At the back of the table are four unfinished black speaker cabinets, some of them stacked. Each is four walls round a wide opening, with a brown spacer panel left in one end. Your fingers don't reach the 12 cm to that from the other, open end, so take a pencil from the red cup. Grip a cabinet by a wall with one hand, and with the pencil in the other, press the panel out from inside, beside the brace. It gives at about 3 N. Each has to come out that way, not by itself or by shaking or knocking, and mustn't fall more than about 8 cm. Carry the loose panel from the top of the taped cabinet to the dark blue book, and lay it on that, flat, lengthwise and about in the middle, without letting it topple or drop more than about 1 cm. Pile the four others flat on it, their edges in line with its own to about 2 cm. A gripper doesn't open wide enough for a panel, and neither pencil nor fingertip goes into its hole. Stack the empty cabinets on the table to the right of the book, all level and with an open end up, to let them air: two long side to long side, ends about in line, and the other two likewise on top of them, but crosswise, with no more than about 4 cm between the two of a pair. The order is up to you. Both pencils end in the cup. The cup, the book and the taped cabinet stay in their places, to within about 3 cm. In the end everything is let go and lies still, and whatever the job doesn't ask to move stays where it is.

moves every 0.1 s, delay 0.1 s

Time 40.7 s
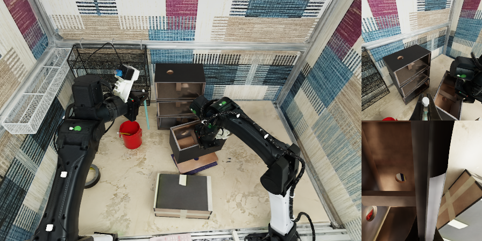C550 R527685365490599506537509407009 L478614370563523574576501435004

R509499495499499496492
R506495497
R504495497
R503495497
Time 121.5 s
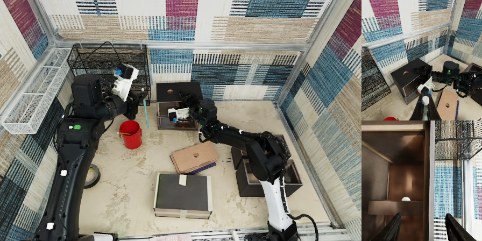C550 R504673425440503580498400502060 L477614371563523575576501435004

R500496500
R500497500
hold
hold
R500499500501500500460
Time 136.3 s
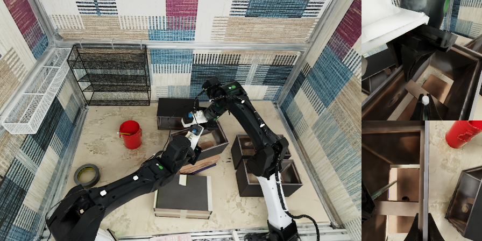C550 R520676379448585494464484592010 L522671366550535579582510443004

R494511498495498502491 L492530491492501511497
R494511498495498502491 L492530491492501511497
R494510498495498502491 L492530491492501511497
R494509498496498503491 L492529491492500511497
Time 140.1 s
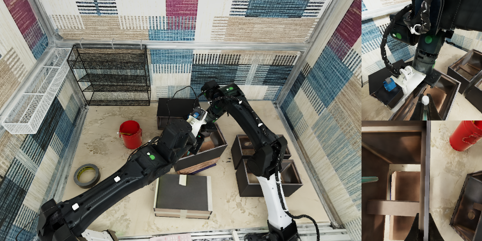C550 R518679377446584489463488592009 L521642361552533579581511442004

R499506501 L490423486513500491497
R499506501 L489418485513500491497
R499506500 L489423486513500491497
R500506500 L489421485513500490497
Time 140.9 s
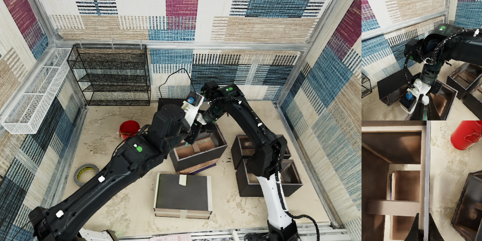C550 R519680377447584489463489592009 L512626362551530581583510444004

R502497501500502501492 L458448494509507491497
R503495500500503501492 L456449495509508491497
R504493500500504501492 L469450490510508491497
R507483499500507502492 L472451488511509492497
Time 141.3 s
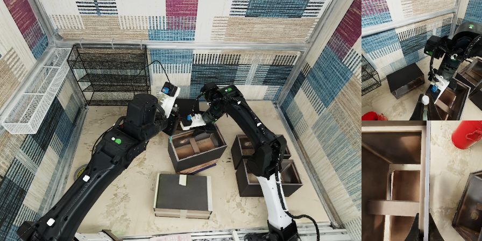C550 R518683377447584488463490593009 L498626367552533579583504444004

R511472498500510503492 L471451489512510492497
R514464497501512504492 L464450492512510493497
R513462496502511504492 L472449489513508494497
R515457495502513505492 L477449487514510495497
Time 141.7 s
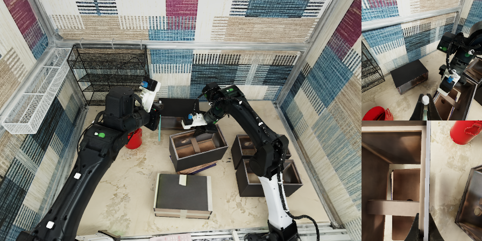C550 R521680378446584491470492595009 L485626371553533578583498444004

R516455494501515506492 L477453489513511496497
R519455494499517506492 L468457494512510496497
R513461494500514505492 L477460495512509498497
R518459495500517506492 L496463489512510499497
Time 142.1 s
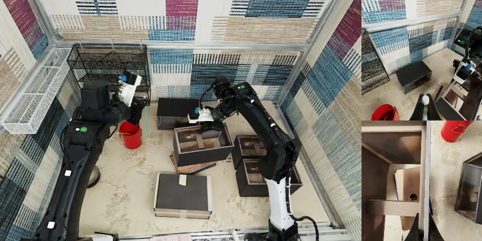C550 R526671377444583497483492598009 L473623373557532576581494442004

R523457494499520506492 L508463485513509500497
R521461494499519506492 L510461484515507500497
R528462495501520506492 L508460486515505501497
R533467496501522505492 L506460487516504501497
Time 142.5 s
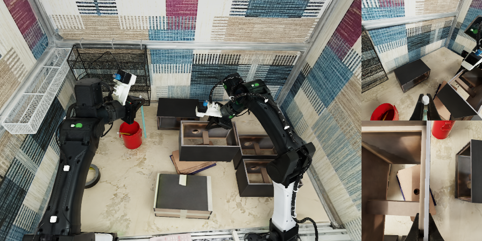C550 R535662374442581505502495600009 L474624373561532573578492438004

R530474497501519504492 L505460487516504501497
R533478501502520503492 L505463488514503501497
R535482503503520503492 L504469489512502501497
R534486503503519503492 L503479493508501500497
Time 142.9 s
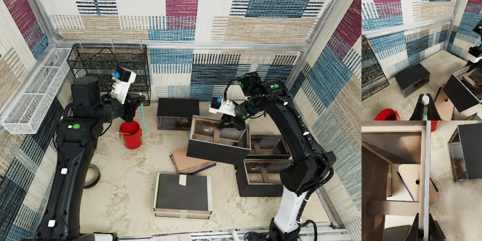C550 R547659372445582512521499598009 L475614369563524574576500435004

R537485503504520503492 L501493498504500500497
R538483504505521503492 L499502503
R533483506506519503492 L499506504
R535483506506519503492 L499508504
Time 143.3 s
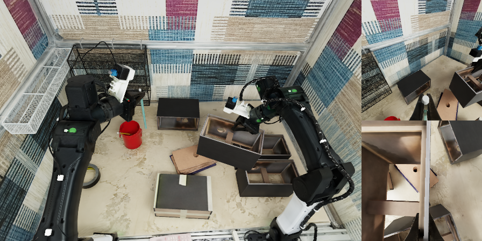C550 R559658370449583520537501593009 L475612368563521575576502435004

R536485506505520503492 L499508503
R533487505505519503492 L499508503
R536487505504520502492 L499507503
R538487504504520501492 L499505503
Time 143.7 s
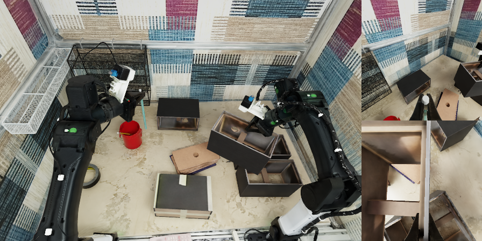C550 R571657368453584528554501584009 L476613369563522575576502435004

R534488505504518501492 L499504502
R538490503504519501492 L499503502
R539491501503520501492 L499503502
R535491501503518501492 L499502502
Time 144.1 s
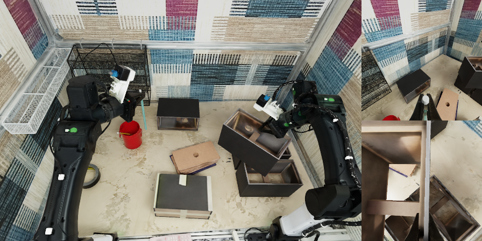C550 R583655366459584536569502573009 L476613369563522574576502435004

R537490501503519500492
R539490502503519500492
R535491503503518500492
R539493502503519499492
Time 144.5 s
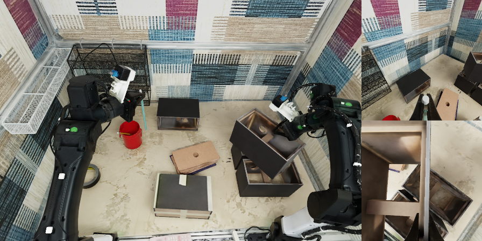C550 R595654364467585541581504558009 L475614369563523574576501435004

R541494501503521499492
R534493502504518499492
R537497501504520499492
R539501501504522498492
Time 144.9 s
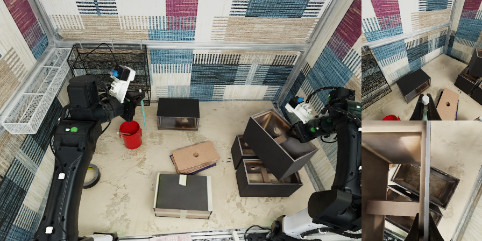C550 R606654361476586545591504542009 L475614369563523575576501435004

R531501505504517499492
R535502507506519497492
R536503510507519497492
R533503510508518497492
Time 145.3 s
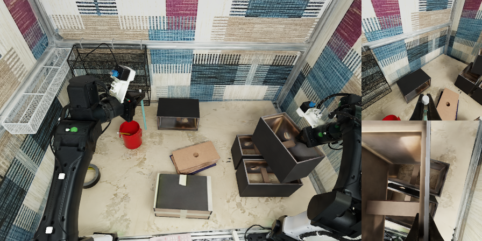C550 R614658358482587545597506525009 L475614369563523575576501435004

R533500511508517496492
R531498513508515495492
R529496514509514494492
R526495515509512494492
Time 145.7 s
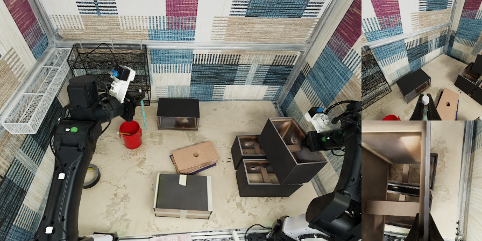C550 R620661356489588546599507510009 L475614369563523575576501435004

R524494515509510494492
R520493516509507494492
R518492516509505494492
R516494517509504494492
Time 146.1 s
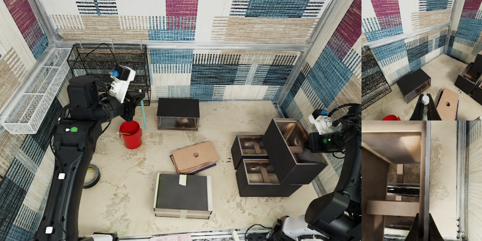C550 R622663355492588546600507505009 L475614369563523575576501435004

R515496517509503494492
R515494517509503494492
R515495517509503494492
R515495517510503493492
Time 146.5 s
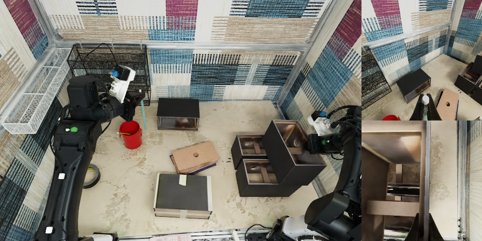C550 R622665355491589545600507505009 L475614369563523575576501435004

R515494517510503493492
R515491517509503494492
R516488518509503494492
R516487518510503494492
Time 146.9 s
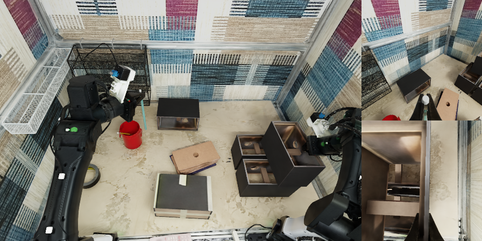C550 R622666355492589546600507504009 L475614369563523575576501435004

R516487518510503494492
R515488519510503494492
R515488519509502494492
R515488518509502493492
R514488518509502493492
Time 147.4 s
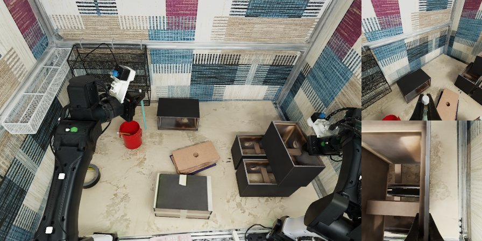C550 R622666355492588546600508503009 L475614369563523575576501435004

R510482518509501493492
R506477518509501493492
R505472516508501493492
R506471513507501494492
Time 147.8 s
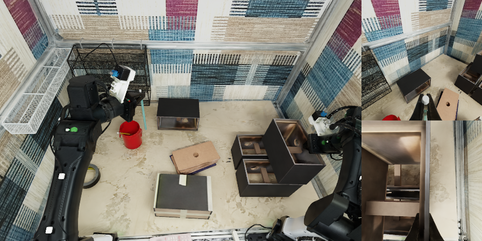C550 R624661358497586552600503501009 L475614369563523575576501435004

R504480509504500497492
R503490506
R503502503
R504508503497498501492
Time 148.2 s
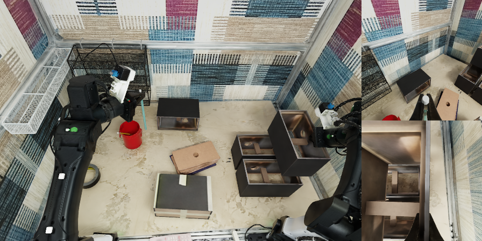C550 R625656359500584555600500500009 L475614369563523575576501435004

R503512503497498501492
R502513504498498500492
R500516504498497500492
R500516504498497500492
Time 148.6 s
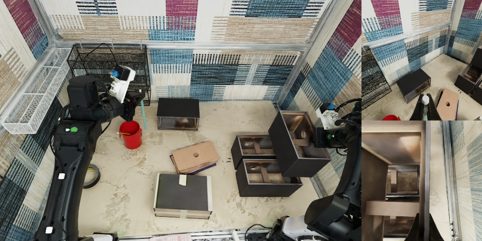C550 R626658359500584554600501499009 L475614369563523575576501435004

R500514505499497500492
R500512505501497499492
R501513506501497499492
R500511505501497499492
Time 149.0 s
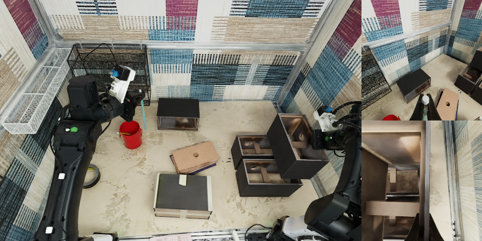C550 R626663359498586552600502499009 L475614369563523575576501435004

R499505503501497498492
R499502503502497498492
R499501503502497498492
R498501502501497498492
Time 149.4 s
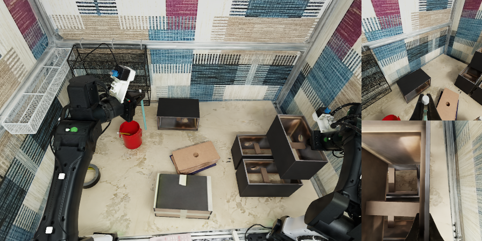C550 R627663360499585552600502499009 L475614369563523575576501435004

R497501501501497498492
R497501501501497499492
hold
hold
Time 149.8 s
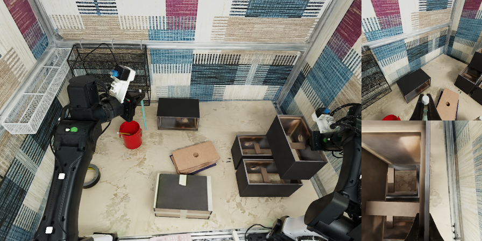C550 R627664359499585552600501500009 L475614369563523575576501435004

hold
hold
hold
hold
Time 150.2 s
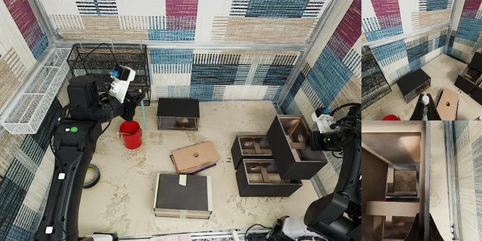C550 R627663360499585553600500501009 L475614369563523575576501435004

hold
R498504500
R498507499501499503492
R497511499501498503492
R497512500501498503492
R497510501502498503492
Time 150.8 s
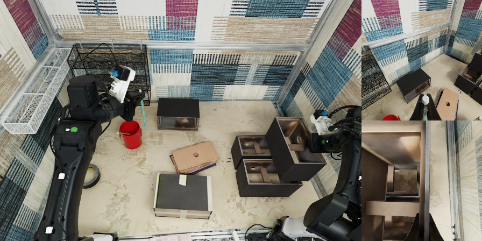C550 R626667359498585552600501502009 L475614369563523575576501435004

R498509502502499503492
R499508502501499503492
R499507501
R499507500499500503536
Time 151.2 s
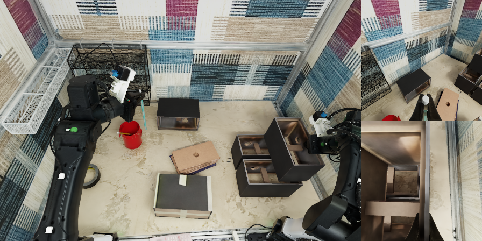C550 R626667359498583555600501503009 L475614369563523575576501435004

R499506500498500503536
R500510496495500502525
R503528488486503503500
R504538485482504504500
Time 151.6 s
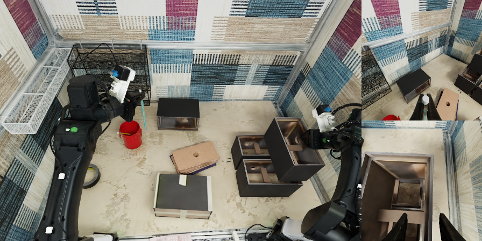C550 R624660364496574567600500507043 L475614369563523575576501435004

R504536484482504503500
R503524482485503502500
R501508481489501500500
R500485480494497497500
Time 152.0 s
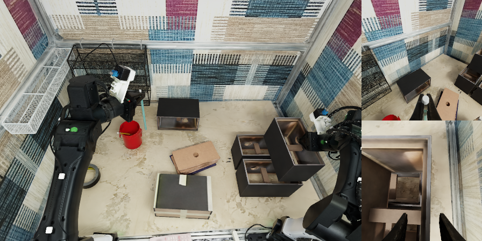C550 R625666361495581558600504504043 L475614369563523575576501435004

R501466480497494494500
R496452481500490491500
R489452481501487490500
R473470489500484490517
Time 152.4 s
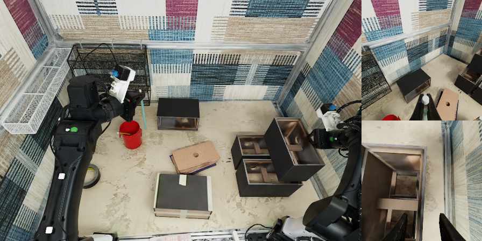C550 R626652359499579562599494510043 L475614369563523575576501435004

R461486498500483490517
R463498500499485491509
R465497502502487489500
R469495506505489486500
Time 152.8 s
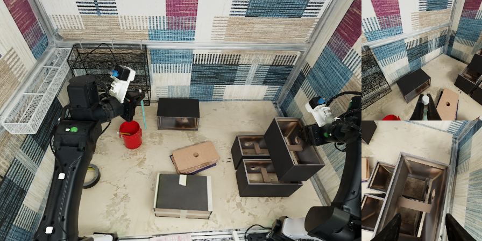C550 R615648360494578562595487527060 L475614369563523575576501435004

R474494508506490487500
R474493511507490486500
R475492513508491486500
R476492512507492487500
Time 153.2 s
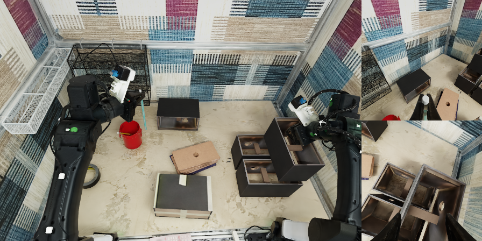C550 R601648364491575565586473543060 L475614369563523575576501435004

R475491513508492487500
R475490514510492486500
R477492512509493488500
R477494513510492487500
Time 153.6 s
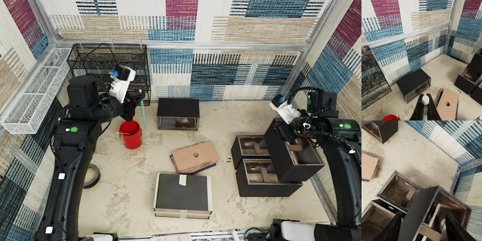C550 R590648368490572568577463551060 L475614369563523575576501435004

R476494516512491486500
R479495514511492487500
R478499515512491487500
R479503518514491487500
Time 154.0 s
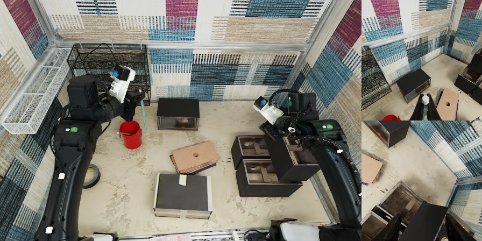C550 R580650373488568573566451557060 L475614369563523575576501435004

R479505516513492488500
R479506517515491489500
R479505519518491490500
R479506519518491490500
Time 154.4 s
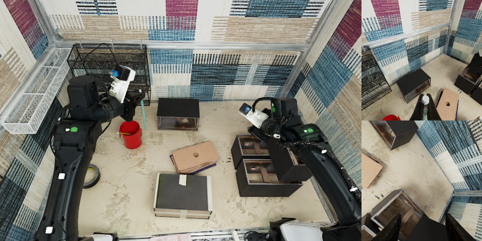C550 R571659376485563576553440560060 L475614369563523575576501435004

R477506520519491490500
R475503522520490491500
R476503521519491491500
R474505523519490491500
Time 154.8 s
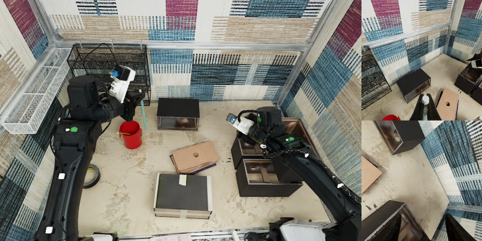C550 R563666381480555581540429558060 L475614369563523575576501435004

R473509524519490491500
R474510523518490491500
R473510522518490491500
R471507523519489491500
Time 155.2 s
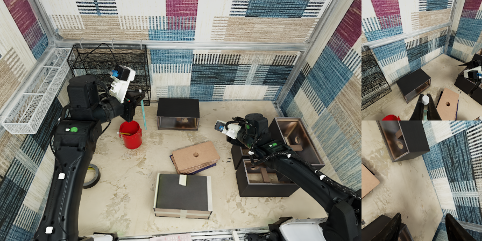C550 R555674385474549584529421555060 L475614369563523575576501435004

R472506521519490492500
R470507521518490493500
R468507521518490493500
R467506521518490494500
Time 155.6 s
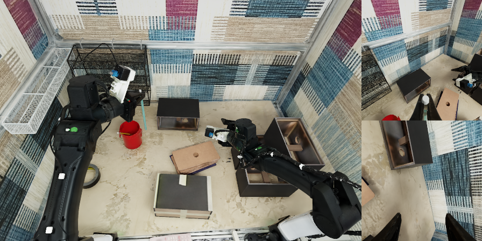C550 R547682391469541586516413547060 L475614369563523575576501435004

R465506520518490495500
R464506520518490496500
R462505520518490496500
R473497515514493498500
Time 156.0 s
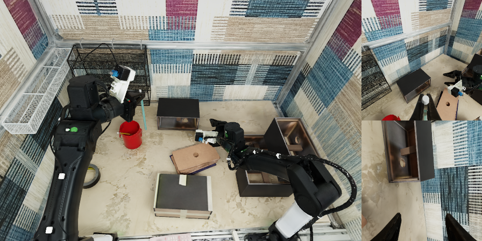C550 R536691397462534586506408539060 L475614369563523575576501435004

R471491516515494499500
R467486520517493501500
R461491523517493501500
R469496517513494500500
